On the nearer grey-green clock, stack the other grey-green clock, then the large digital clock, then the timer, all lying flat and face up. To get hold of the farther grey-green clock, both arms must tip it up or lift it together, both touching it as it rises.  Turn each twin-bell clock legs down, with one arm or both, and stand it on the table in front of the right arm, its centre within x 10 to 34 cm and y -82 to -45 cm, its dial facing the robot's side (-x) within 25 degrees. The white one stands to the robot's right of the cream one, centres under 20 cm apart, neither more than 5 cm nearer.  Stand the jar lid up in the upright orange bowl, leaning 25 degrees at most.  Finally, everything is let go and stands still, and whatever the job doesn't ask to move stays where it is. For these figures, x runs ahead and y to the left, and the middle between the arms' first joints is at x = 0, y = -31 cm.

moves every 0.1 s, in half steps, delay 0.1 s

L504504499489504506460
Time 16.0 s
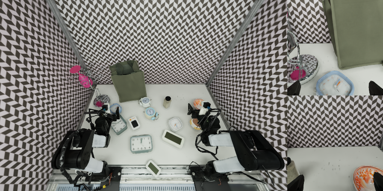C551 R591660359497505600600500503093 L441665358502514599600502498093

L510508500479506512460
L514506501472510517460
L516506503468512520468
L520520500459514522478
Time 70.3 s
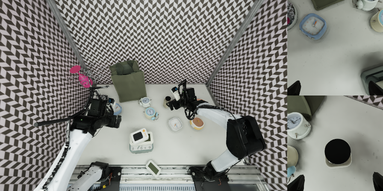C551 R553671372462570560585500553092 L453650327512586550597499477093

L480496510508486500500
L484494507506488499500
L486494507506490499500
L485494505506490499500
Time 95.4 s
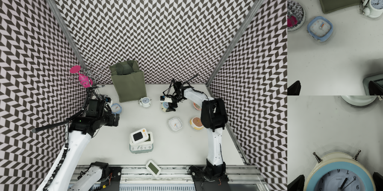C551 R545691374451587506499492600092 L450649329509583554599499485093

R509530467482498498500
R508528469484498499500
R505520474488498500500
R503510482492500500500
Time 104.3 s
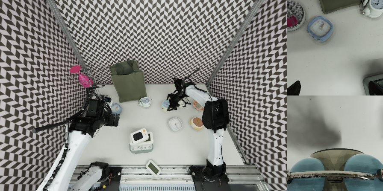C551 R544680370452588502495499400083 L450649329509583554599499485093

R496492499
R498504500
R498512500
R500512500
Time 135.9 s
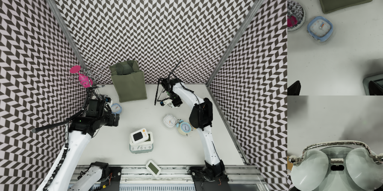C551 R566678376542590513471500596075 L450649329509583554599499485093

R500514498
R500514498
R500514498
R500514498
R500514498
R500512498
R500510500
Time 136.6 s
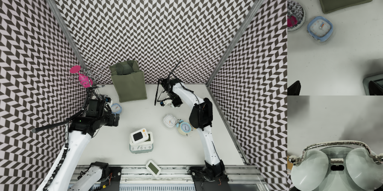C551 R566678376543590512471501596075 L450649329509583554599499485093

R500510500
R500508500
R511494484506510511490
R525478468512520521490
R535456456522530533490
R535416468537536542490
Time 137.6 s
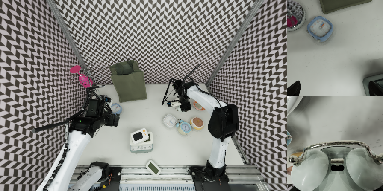C551 R577672361530594514495487599075 L450649329509583554599499485093

R524458472536538546490
R521458476537538548490
R520460480541536549490
R520460481542536547490
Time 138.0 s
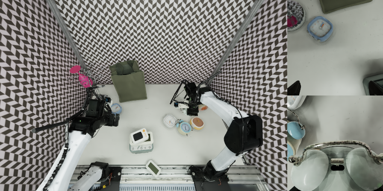C551 R585669349517597520520477595075 L450649329509583554599499485093

R520462483542536547490
R519462485542536547490
R519462487544534547490
R519460485544534547490
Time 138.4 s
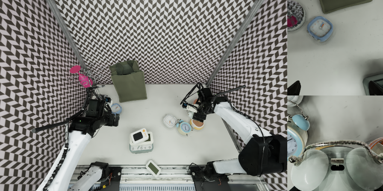C551 R591668341507596528540471587075 L450649329509583554599499485093

R519458487544534545490
R518456489546532546490
R518456489546532546490
R520458490546530544490
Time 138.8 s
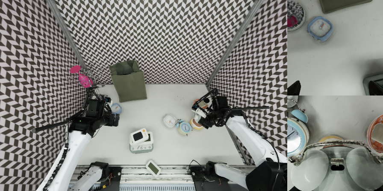C551 R598667333498592540563470572075 L450649329509583554599499485093

R520460490546530544490
R520462490547528542490
R521470488547526542490
R523474488549526540490
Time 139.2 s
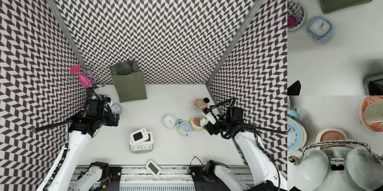C551 R605668323493584554584476549075 L450649329509583554599499485093

R523478488550524538490
R522476490550522536490
R524474492550520534490
R526474491551520532490
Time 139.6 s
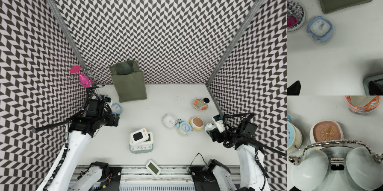C551 R611672316492577564595486529075 L450649329509583554599499485093

R522478494550516526490
R517482497547510519490
R509490508543500510490
R505496517538492501490
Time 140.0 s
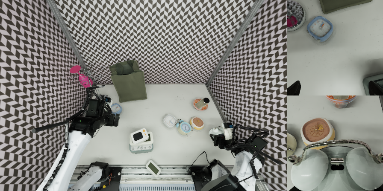C551 R615677310494568573600500508075 L450649329509583554599499485093

R502502523534488494490
R503508525531488490490
R507508526529488487490
R511502527527490485490
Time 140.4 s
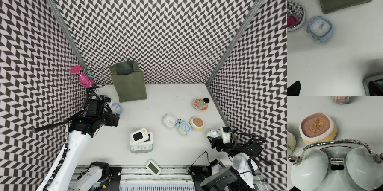C551 R614685309491564576600505508075 L450649329509583554599499485093

R515488527527490485490
R517482528528492483490
R515478527528492483490
R511480525525492487490
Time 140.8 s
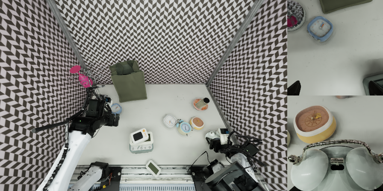C551 R614690310491563577600505509075 L450649329509583554599499485093

R508486520520492490490
R507490518518494491490
R505490515516494493490
R504496511514496493490
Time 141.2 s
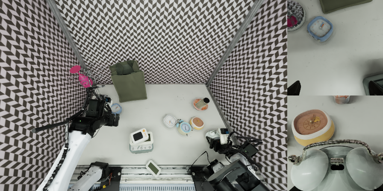C551 R615690311491559580599501510075 L450649329509583554599499485093

R504502509511496494490
R503502507509496496490
R502500502507498497490
hold
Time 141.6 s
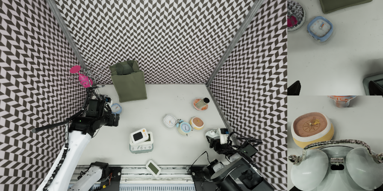C551 R616690313491556582599499512075 L450649329509583554599499485093

hold
R496502499
R496502499
R496502499
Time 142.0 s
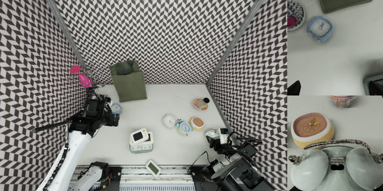C551 R616690313491556582599499512075 L450649329509583554599499485093

R496504497
R498504498
R498504498
hold
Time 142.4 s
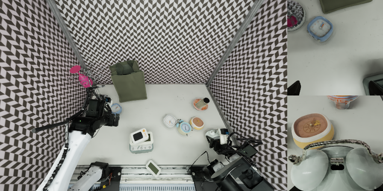C551 R616690313491555583599498512075 L450649329509583554599499485093

hold
R498504500498500498508
R498506500
R498506498498500500514
R500506498498500502509
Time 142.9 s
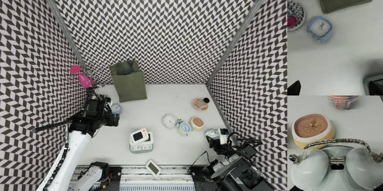C551 R616690313491555583599498512077 L450649329509583554599499485093

R502496500500500500513
R509482508505498497507
R510476510507498495505
R510478510507498495500
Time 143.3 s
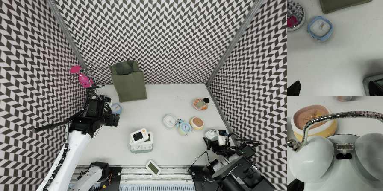C551 R614693311490558581599501512092 L450649329509583554599499485093

R506472503507496497500
R499466494506494499500
R502458490506496499500
R504452491509494498500
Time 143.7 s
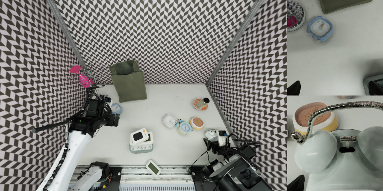C551 R614692308491560580599501511092 L450649329509583554599499485093

R500450492510492500500
R498450491512492502500
R497446493512492502500
R497442495512494500500
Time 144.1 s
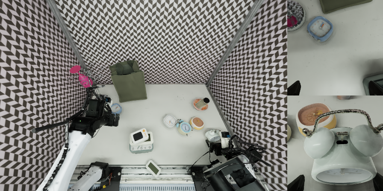C551 R615689306491560579599501511092 L450649329509583554599499485093

R498436498512494500500
R498432498512494500500
R498430498512496502500
R498428500512496502500
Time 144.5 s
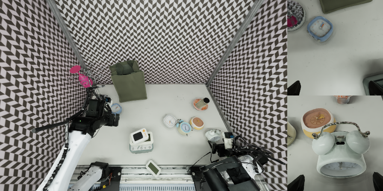C551 R616684303491560579599500511092 L450649329509583554599499485093

R496424501512496502500
R497420504512498502500
R499418506510500502500
R500418508508500502500
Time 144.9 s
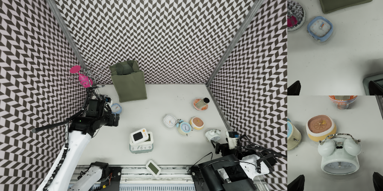C551 R616676302491560579599500512092 L450649329509583554599499485093

R500418512498498500500
R499420516491496496500
R493424523481492492500
R491430525476492489500
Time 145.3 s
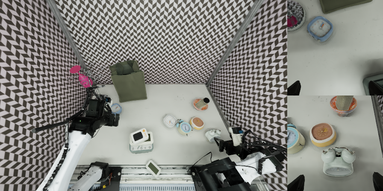C551 R616666303490563577599496516092 L450649329509583554599499485093

R489438526472494488500
R489444524470496486500
R483456523472498486500
R481464523476500487500
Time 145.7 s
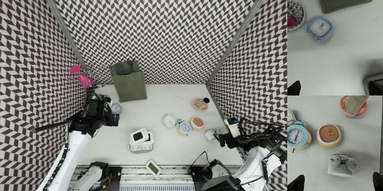C551 R612657308487574566595490529092 L450649329509583554599499485093

R477474522476502487500
R475478522478502488500
R473476523478502486500
R473476523481502484500
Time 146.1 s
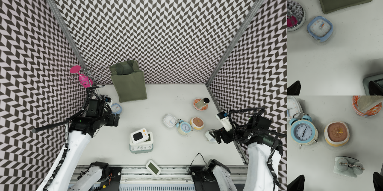C551 R605656311487584553591489540092 L450649329509583554599499485093

R470474527481502484500
R468474528481502482500
R461476531479500482500
R455478532477496481500
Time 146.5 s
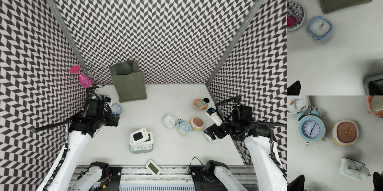C551 R597655314490592539586488550092 L450649329509583554599499485093

R449486531475494481500
R445490530476494479500
R440500527475492481500
R436506524475490481500
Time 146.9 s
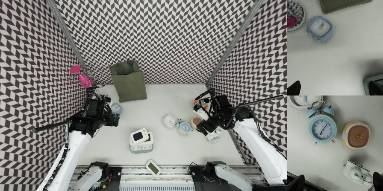C551 R587657318497598521578489562092 L450649329509583554599499485093

R440516527477490483500
R443522530479488484500
R457532532482490486500
R470534531488492489500
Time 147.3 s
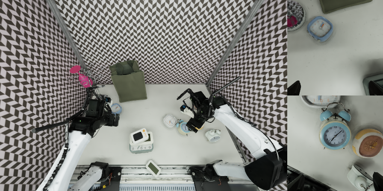C551 R577662321505600504569493572092 L450649329509583554599499485093

R478530528491494492500
R482512527
R482508529502498498500
R482506529504498499500
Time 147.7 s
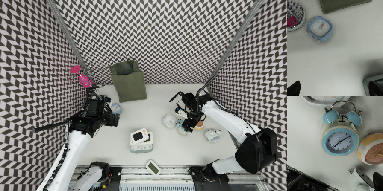C551 R575669322511599495566497575092 L450649329509583554599499485093

R482510529502498500500
R482510527502496500500
R485508526502496500500
R483506525
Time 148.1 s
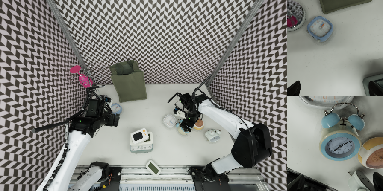C551 R574672323513599492565498576092 L450649329509583554599499485093

R483506525502496500500
R483506525
R485502524
R486496522
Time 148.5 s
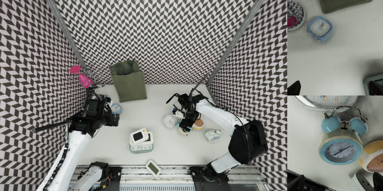C551 R573675324515598490564499577092 L450649329509583554599499485093

R486492520506498503500
R488492518506498501500
R488490518506498501500
R488490518506498503500
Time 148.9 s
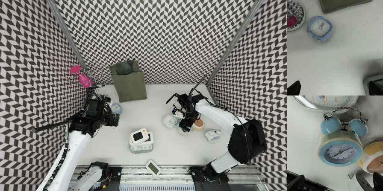C551 R573675324515598490563498578092 L450649329509583554599499485093

R489492516
R494496509
R495500503
hold
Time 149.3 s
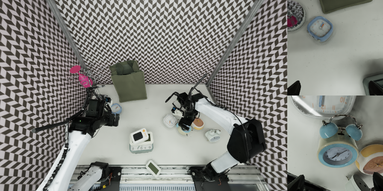C551 R572674326514599492563497578092 L450649329509583554599499485093

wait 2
R499524506504500501500
R498548512506500503500
R503564505
R509570498
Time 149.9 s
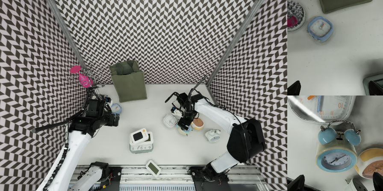C551 R572677328513599494562496578092 L450649329509583554599499485093

R509564498
R510560500
R511558496
R514560493498502500500
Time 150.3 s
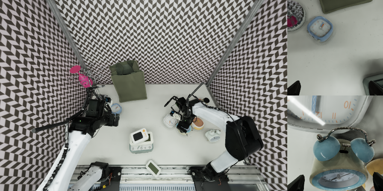C551 R572687327513599494561496579092 L450649329509583554599499485093

R514546491
R513534488496504499500
R512518490
R510512490
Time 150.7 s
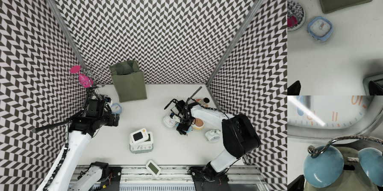C551 R573692326514599494562497579092 L450649329509583554599499485093

R510510490
R511508488
R511506488
R511506488
R509504487496502499476
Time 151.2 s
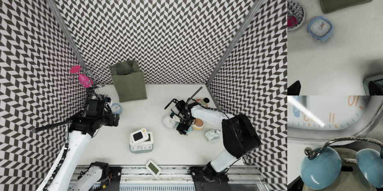C551 R573693327513599494562496578092 L450649329509583554599499485093

R507504487496502499476
R507504487496502499486
R507504487496502499485
R507494487496502499485
R507484487
R507470483
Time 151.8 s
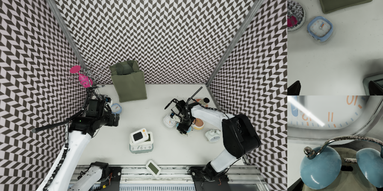C551 R573693326513599494562496578083 L450649329509583554599499485093

R505454483
R503436484
R500420492
R497410495
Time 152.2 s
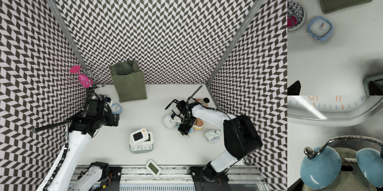C551 R574688323515598490562498578083 L450649329509583554599499485093

R498410491
R500434488
R500454488
R500470490
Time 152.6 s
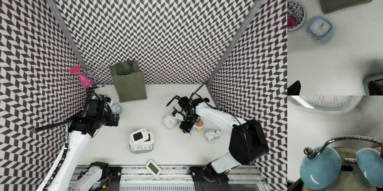C551 R574680323514599492562498578083 L450649329509583554599499485093

R499474496
R496476501
R495476503
R495478503
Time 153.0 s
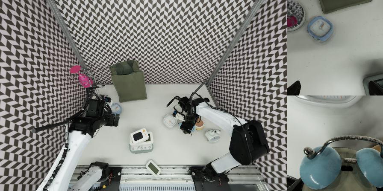C551 R575680322515598490562499578083 L450649329509583554599499485093

R495484503
R496492499
hold
hold
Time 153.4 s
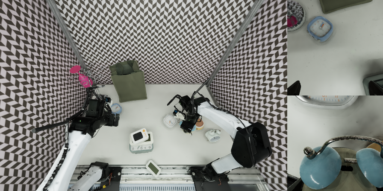C551 R574677322514599492563497578083 L450649329509583554599499485093

hold
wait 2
R498496498514506503490
R500490492527514507490
R499486485537520509490
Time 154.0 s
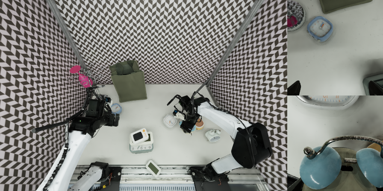C551 R574676322513599494564496577083 L450649329509583554599499485093

R500484488543524510490
R499488496545526511490
R500492500545528511490
R501492506547530511490
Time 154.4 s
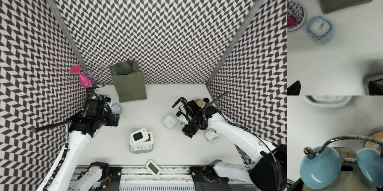C551 R574673316506599512572487569083 L450649329509583554599499485093

R500488510549530510490
R502490513551532510490
R501490515553532510490
R503494517553534512490
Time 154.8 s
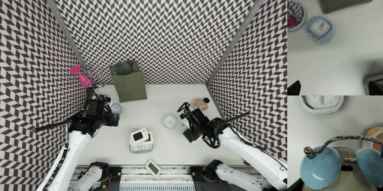C551 R573671313503595531580479557083 L450649329509583554599499485093

R502494521555536513490
R503496525555538513490
R503494527557538513490
R505492527558540514490
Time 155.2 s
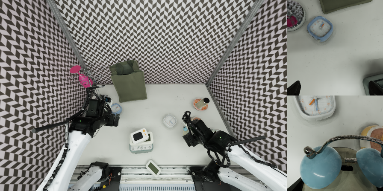C551 R573673310502586552587473541083 L450649329509583554599499485093

R505488527560540516490
R507486528562542516490
R509482528564544519490
R509480526564544519490
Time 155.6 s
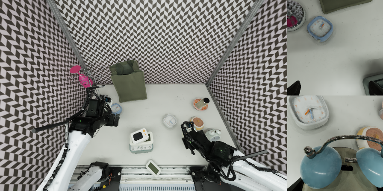C551 R572674308504575566591470528083 L450649329509583554599499485093

R509478524565544521490
R512478523563544523490
R513478519563542523490
R515488519553538519490
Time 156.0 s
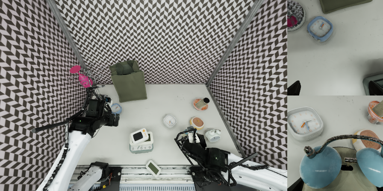C551 R572675308509560580596472510083 L450649329509583554599499485093

R513498517548532517490
R513510519540526516490
R509518516534518513490
R507522516529514510490
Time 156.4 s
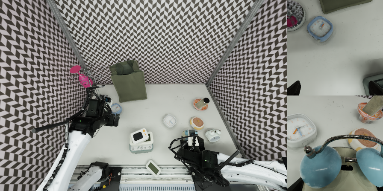C551 R573681308517549585597475495083 L450649329509583554599499485093

R503518515525510509490
R501506516523508509490
R499502516523508509490
R503500515521508506490
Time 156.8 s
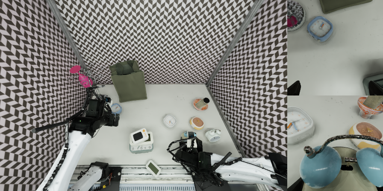C551 R572686309517548586597478494083 L450649329509583554599499485093

R507498514520508502490
R510498512520506502490
R508496512520506502490
R510500512518506500490
